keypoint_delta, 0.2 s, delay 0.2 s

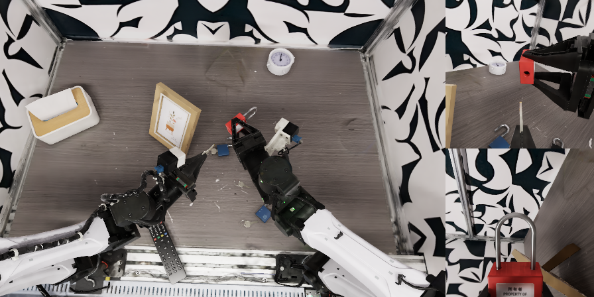R 45 560 255, -39 18 90, 23 97 -9, 38. L -42 579 183, 67 5 74, 74 -17 -66, 2. Camera 777, 1 94 34, 100 -1 0

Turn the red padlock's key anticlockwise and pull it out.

R504487491523625474511545468 L514504485458591509461586499
